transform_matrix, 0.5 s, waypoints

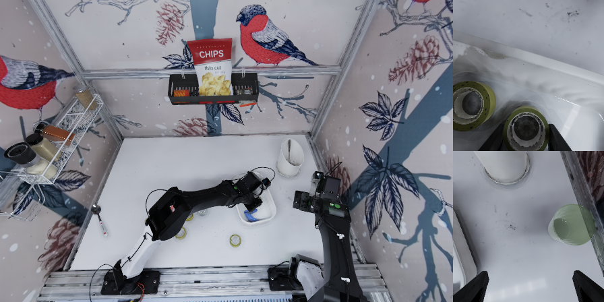R 241 -377 143, 54 -13 -83, -25 -97 -1, 85. L 307 -187 25, 25 -49 -83, -87 -49 2, 41. Camera -115 -51 886, 64 -1 -77, -2 -100 -1
right matrix: 0.808 -0.245 0.535 0.241 -0.208 -0.969 -0.131 -0.377 0.551 -0.006 -0.835 0.143; gripper: 0.085
left matrix: 0.419 -0.872 0.253 0.307 -0.723 -0.489 -0.489 -0.187 0.550 0.022 -0.835 0.025; gripper: 0.041

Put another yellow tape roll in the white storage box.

right matrix: 0.809 -0.246 0.534 0.241 -0.208 -0.969 -0.130 -0.377 0.549 -0.006 -0.835 0.143
left matrix: 0.411 -0.868 0.278 0.314 -0.714 -0.496 -0.495 -0.189 0.567 0.005 -0.823 0.024; gripper: 0.028
